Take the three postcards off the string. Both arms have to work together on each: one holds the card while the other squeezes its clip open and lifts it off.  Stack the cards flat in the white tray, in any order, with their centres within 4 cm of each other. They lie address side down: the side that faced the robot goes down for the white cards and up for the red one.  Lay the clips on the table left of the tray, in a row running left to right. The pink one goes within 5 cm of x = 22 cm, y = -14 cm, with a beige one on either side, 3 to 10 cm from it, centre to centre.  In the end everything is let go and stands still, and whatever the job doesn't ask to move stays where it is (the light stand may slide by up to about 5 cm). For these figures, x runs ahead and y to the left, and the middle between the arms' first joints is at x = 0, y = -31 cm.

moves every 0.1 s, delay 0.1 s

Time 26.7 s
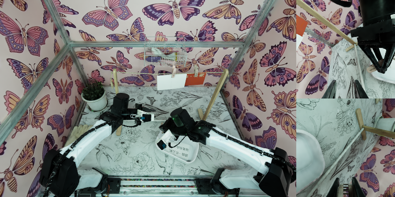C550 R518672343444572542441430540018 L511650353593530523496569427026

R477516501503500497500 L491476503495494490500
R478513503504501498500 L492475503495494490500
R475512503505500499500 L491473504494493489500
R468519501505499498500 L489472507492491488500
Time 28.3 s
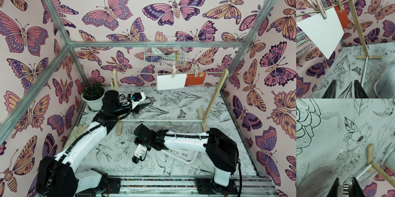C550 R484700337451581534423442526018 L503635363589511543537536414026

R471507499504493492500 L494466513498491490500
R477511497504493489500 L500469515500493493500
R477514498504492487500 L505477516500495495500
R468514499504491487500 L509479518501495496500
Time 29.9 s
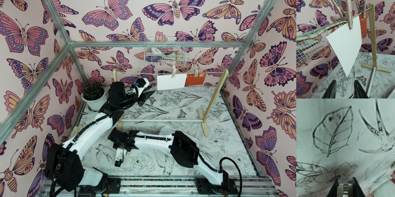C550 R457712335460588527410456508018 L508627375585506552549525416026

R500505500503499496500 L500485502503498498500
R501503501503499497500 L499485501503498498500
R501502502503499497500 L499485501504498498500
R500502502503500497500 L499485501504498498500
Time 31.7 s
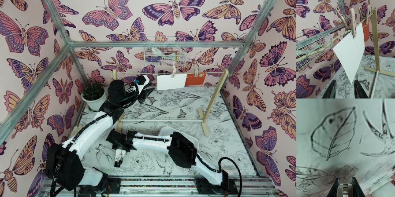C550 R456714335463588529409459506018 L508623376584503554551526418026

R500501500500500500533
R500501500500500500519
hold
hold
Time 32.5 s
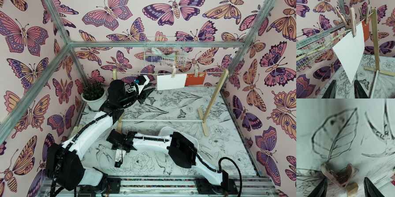C550 R457714335462588529409459506058 L508623376584504554551526418026

R520465502500503503500
R521460507500504508500
R525460509500506510500
R536462509499507511500
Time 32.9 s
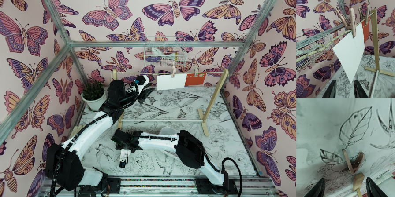C550 R466710334464588529409460508061 L508623375584504554551526418026

R522464508499506511500
R518462508500506514500
R519463507499507515500
R530465505498508515500
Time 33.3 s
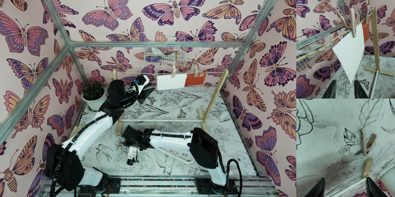C550 R478704336462587532411456513061 L508623375584504554551526418026

R519466507499507514500
R517462508499507515519 L508501506
R518460507499507516519 L515501511
R528460506498508515510 L521501517
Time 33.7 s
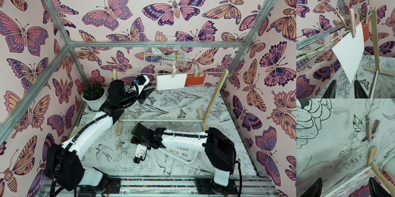C550 R487699337458584534415450519074 L509622375584503553551526418026

R519464506498506513500 L516502518
R517461506499506514500 L513502518
R519463504498506514500 L512500516
R529462503497508514500 L515497517
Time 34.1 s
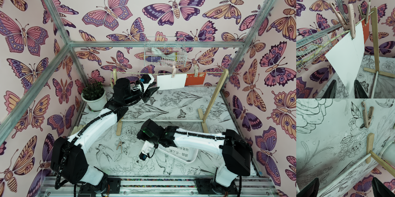C550 R496691338453580536421443524079 L514623378585505553550526417026

R520465504498507513500 L513499514
R520464503498507513500 L508501510503502499500
R523467502497506513500 L505501506504504498500
R531465502496507513500 L505500503506507497500
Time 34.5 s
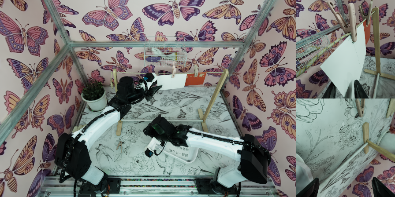C550 R504683340449576540429436529079 L518623380585504552549526417026

R523468502497506511500 L505501502505507497500
R522467500497506512500 L504505503505508498500
R525470499497506511500 L503510505505509498500
R533468501496507512500 L504513506504510498500
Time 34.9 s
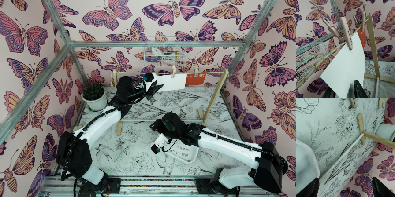C550 R513675342445572543437431535079 L519620379589498546545530416026

R524471500497505511500 L503514506503508499500
R523471499497505511500 L503512506503508499500
R525473497496505511500 L502510507503508498500
R533469499496507512500 L502510509503509498500
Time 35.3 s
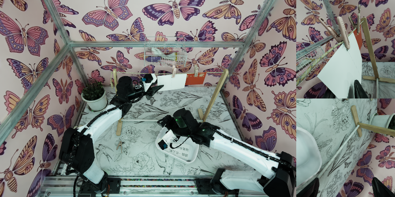C550 R522667343443567547445426539079 L520621379592494539538533414026

R524472498497505511500 L501510509502507499500
R522472497497504511500 L501507506501505499484
R523472497496504511500 L500501504501504499484
R530466500497506512500 L500499505501503498490
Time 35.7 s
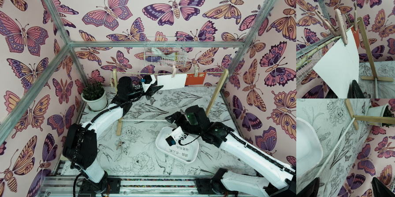C550 R531661344442564550454423544079 L520624380594493533533534412016

R521466497499504512500 L500501506
R515458497500502512500 L500501507501501499489
R513452499501501512500 L500500506501500500490
R517445503501503513500 L500501503
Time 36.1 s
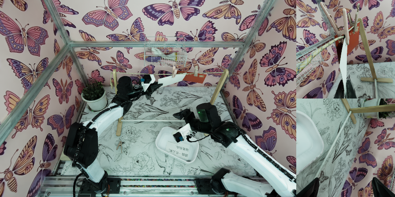C550 R540655346441561553462421549079 L520624381595492531531534411002

R511455500502502511500 L500500502
R504455498502500509500 L499500505505499500500
R500453498502499508500 L499500507510499500500
R501443503504500509500 L499499510515499500500
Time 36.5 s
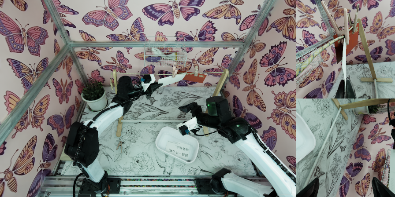C550 R544644348439557556469419549079 L521624381595491529531535412001

R501455502503501508500 L499499508513499500500
R501458501502501507500 L499499508514498501500
R500457502502500506500 L498498508515498501500
R500447505503501507500 L498498509517498501500
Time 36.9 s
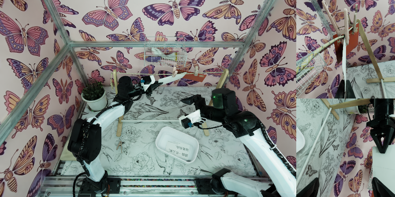C550 R544632351438552558473416546079 L521624384595488528530545416001

R500456502503501507500 L498498508514498500500
R500457500503500507500 L498498508514498500500
R501457501502500507500 L498497508515498500500
R501448505503501507500 L498496510518498500500
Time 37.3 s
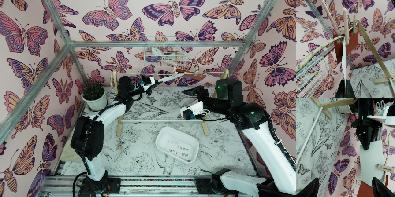C550 R544621354437549561476414544079 L521623386595484525530556423001

R501458501503501507500 L498497508514498500500
R499460502502501506500 L498496507515498500500
R498461505502501506500 L498496507515498500500
R497454511503501507500 L498495508517498500500
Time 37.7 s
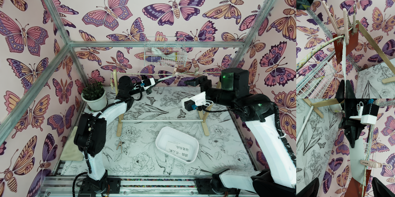C550 R543609357437545563479411541079 L521622388595480523530565431001

R499464507502501506500 L498496507514498500500
R498477507501501505500 L498496506512498500500
R495487508500500504500 L498496505511497500500
R494489511500500504500 L498496505510498500500
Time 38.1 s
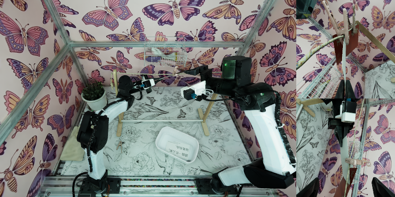C550 R542601363437542565481410539079 L521621389595477520530573439001

R493489511501500504500 L498496504510498500500
R495486507502500505500 L498497504509498500500
R496484504503500505500 L498497503507498500500
R497481503504500505500 L498498503506498500500
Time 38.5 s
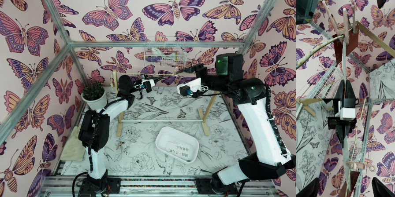C550 R540603368437544564481411542079 L521621390595476518530578445001

R496480504504500505500 L498498503506498500500
R496481504504500505500 L498498504506498500500
R496483504504500505500 L499498504505498500500
R498484501503500505500 L498498503504498500500
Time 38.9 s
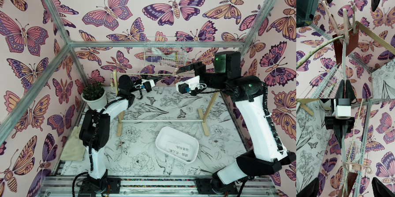C550 R539603370437544564481411542079 L521620391595475518530580448001

R499482499504500505500 L498499502503498500500
R499481498504500505500 L499499502502498500500
R499481497504500505500 L499499502
R499481497504500505500 L499499502
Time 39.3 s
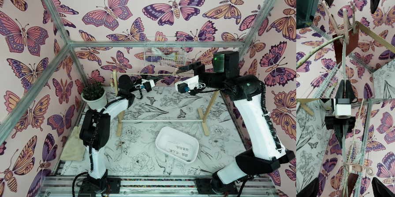C550 R539603371437544564481411542079 L521620391595475517530581450001

R499482497504500505500 L499500502
R499484498503500504500 L499500502
R499489498503500503500 L499500502
R500493498 L499500502
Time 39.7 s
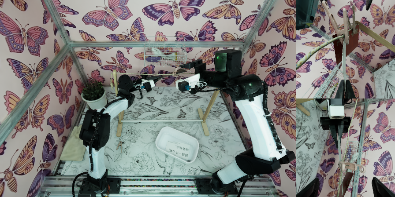C550 R539599371436540566484410540079 L521620391595475517531582451001

L499500502
R500501498
R500502497
R500502497
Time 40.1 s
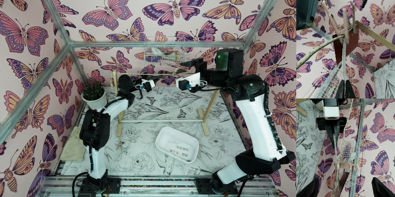C550 R538598371436538566485409538079 L521620391595475517531582452001

R501501498
R501499498
hold
hold
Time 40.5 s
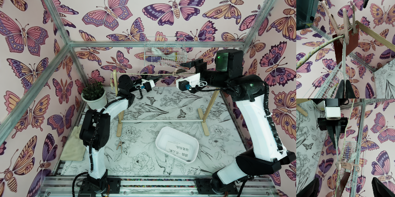C550 R539598371436539566485409539079 L521620391595475517531582452001

hold
hold
hold
hold
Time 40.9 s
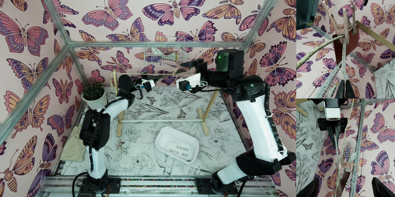C550 R539598370436538566485409538079 L521620391595475518531582452001

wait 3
R499501504495502505500
R499502507490504510500
R498502510486505515500
R497502513484506517500
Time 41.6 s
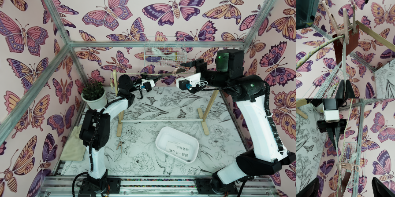C550 R538598370435538565490410542079 L521620392595475519531582452001

R493505518487505513500
R487509520491504508500
R483510522495502505500
R482508522498502503500
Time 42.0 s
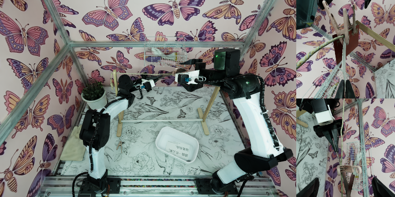C550 R537600374433538564502415553079 L521620392595475519531582452001

R484506519500502502483
R487505517500502501483
R493505513501503501470
R496505509500503500479
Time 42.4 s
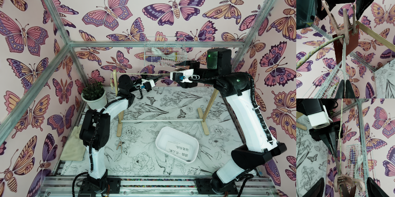C550 R533602378432537563503416553059 L521620392595475519531582452001

R497508505500503500469
R499509501500502500479
R499508500500502500480
R501498502502503501490 L503500496
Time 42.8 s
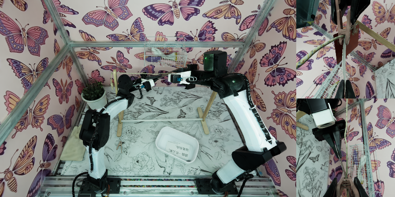C550 R531606378432539563503416555022 L520620392595475520532581451001

R501497502502503500494 L503500496
R501498503 L503500496
R501498503 L503500496
R502497502 L502500497
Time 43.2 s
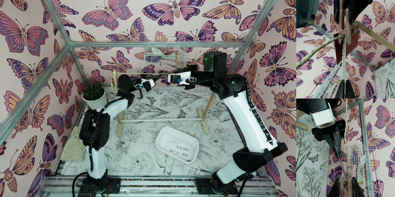C550 R531606378433538563503416554017 L520620392595475520532581451001

R501497499501499495500 L501500497
R501497496502495489500 L501500498
R501496492501495490500 L501500498
R500499490501495492500 L500500498
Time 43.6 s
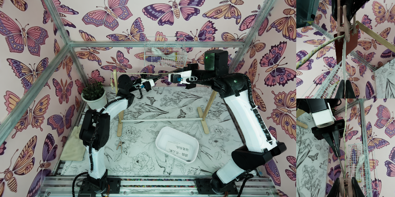C550 R532604377434540563500416554017 L520620392595475520532581451001

R501498486501497495500
R503498485500497496500
R504495484500498497500
R505493486
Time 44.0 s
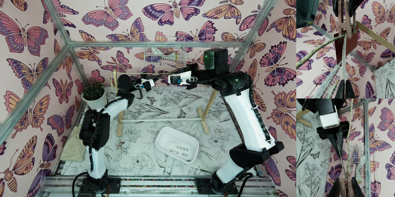C550 R532604375434543562495416554016 L520620392595475520532581451001

R506493487
R507494489502499499500
R508495489
R509496489
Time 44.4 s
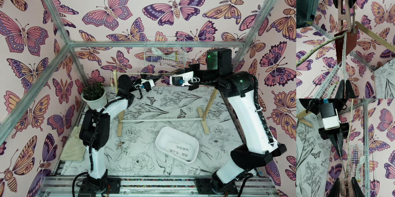C550 R533602372434543562495415553016 L520620392595475519531581451001

R508497492502498500500
R504501495
R503503499
hold
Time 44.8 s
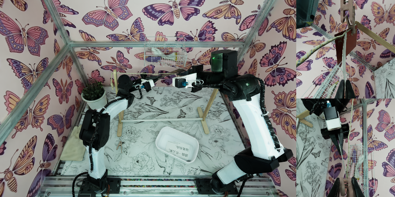C550 R535601369434542562495415552016 L520620392595475519531581451001

hold
hold
hold
hold
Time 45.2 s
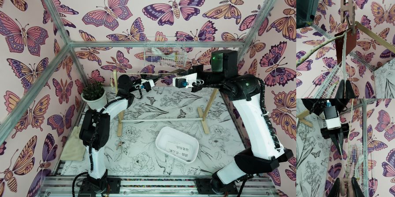C550 R535601369434542562495415552016 L520620392595475519531582451001

hold
hold
hold
hold
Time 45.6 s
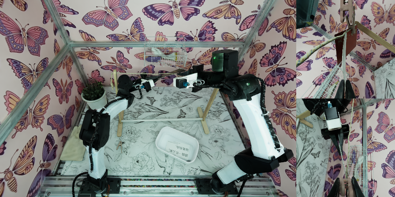C550 R535601369432541561494414551016 L520620392595475519531582451001

hold
R513501493 L502503505500499500500
R526501485 L504506509500497501500
R524499485 L503506509
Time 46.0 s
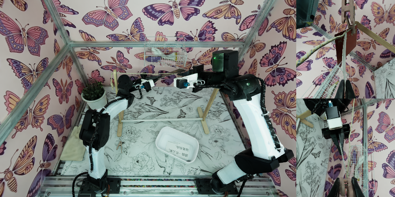C550 R537602369433542561494415552016 L520620392595475519531582451001

R518500480501499499500 L505511509499497501500
R511508478500497498500 L508515508498497501500
R509518483498497496500 L509530505498497502500
R510518488499498496500 L509545503497498502500
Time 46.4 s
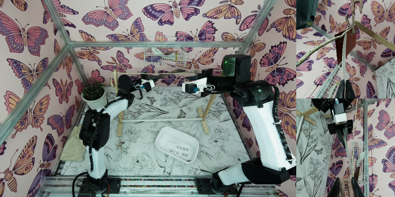C550 R543603364434542562493415551016 L520621392595475519531583453001

R508514490500498497500 L507556501497498503500
R505511492 L505546503498498503500
R504509493501498498500 L508545496501500506500
R503511494502498497500 L512546488502503510500
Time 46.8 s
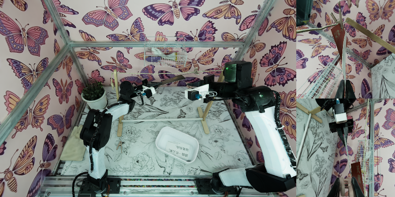C550 R546608361434546560490416553016 L521631389595477520530583453001

R504515494501498496500 L515551480503505513500
R505517494501498496500 L517546472504508517500
R506517494501498496500 L517538465506509519500
R505515495502499496500 L515528466506509517500
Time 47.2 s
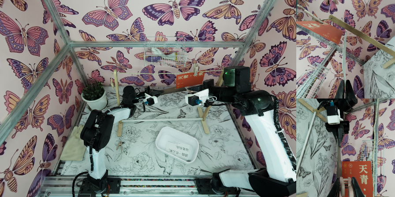C550 R548614359435548559486416553016 L525643384598487515519587455001

R504516495502498496500 L515529463506509518500
R504517495502498496500 L515537464505510520500
R504516496501499496500 L514541467502509519500
R504516496501499496500 L514543465502510520500
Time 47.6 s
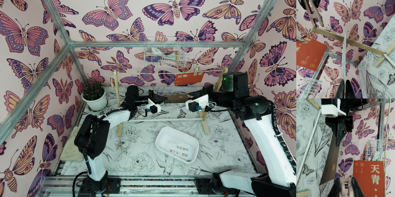C550 R549620357436551558481417553016 L529646373600500508503593464001

R504517497502498496500 L513544462502510521500
R505517497502499496500 L511540464502509520500
R505517497501499495500 L511538462503509520500
R505517496501499495500 L510537463504509520500
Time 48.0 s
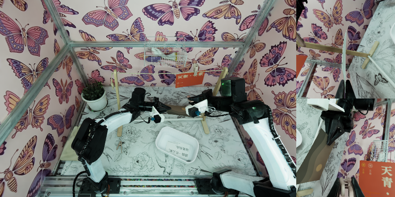C550 R550627355437554556477418553016 L533655362599517499484594470001

R505516497501499496500 L509533466504508519500
R506519496501499495500 L510531465505509519500
R506517497502499495500 L509527467506508519500
R506516497501499495500 L508525468505508518500
